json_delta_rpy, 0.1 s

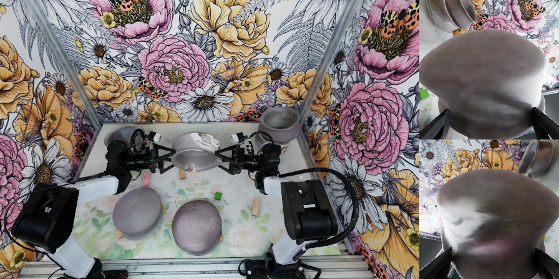R 330 -129 240, 18 98 3, 24 -2 -97, 93. L 337 34 247, 8 -100 1, -24 0 97, 93. Camera -121 -67 862, 66 -4 -75, -6 -100 0

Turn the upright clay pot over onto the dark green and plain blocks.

{"right": {"position": {"x": -5.8, "y": 7.2, "z": -0.1}, "rotation": {"roll": -0.8, "pitch": -5.0, "yaw": 2.0}}, "left": {"position": {"x": -7.2, "y": 8.2, "z": -2.7}, "rotation": {"roll": 0.5, "pitch": -4.8, "yaw": -0.2}}}
